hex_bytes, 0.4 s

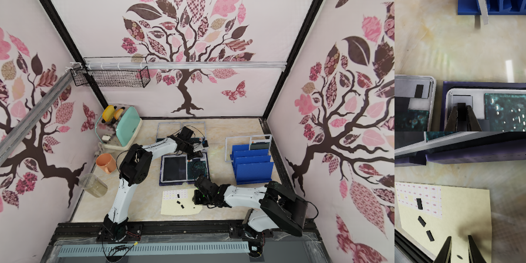R -19 871 266, -52 84 15, 85 51 9, 19. L 12 853 521, 65 76 7, 9 2 -100, 9. Camera 892, -1 77 64, 100 1 0

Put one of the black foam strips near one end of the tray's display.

7FB8188177F27F9805CD97FD8037FE800800800EDD
